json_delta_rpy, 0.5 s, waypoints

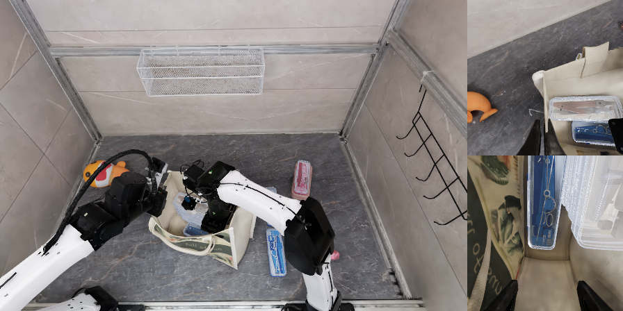R 220 -19 139, -4 0 -100, 92 -38 -4, 63. L 294 153 235, 76 -24 -61, -39 -91 -13, 3. Camera -130 -61 886, 65 0 -76, 0 -100 -1

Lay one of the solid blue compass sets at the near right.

{"right": {"position": {"x": -8.1, "y": 7.7, "z": -97.8}, "rotation": {"roll": 2.3, "pitch": 1.7, "yaw": 4.5}, "grip": 0.67}, "left": {"position": {"x": 0.0, "y": 0.0, "z": -0.1}, "rotation": {"roll": 0.0, "pitch": 0.1, "yaw": 0.0}, "grip": 0.00}}
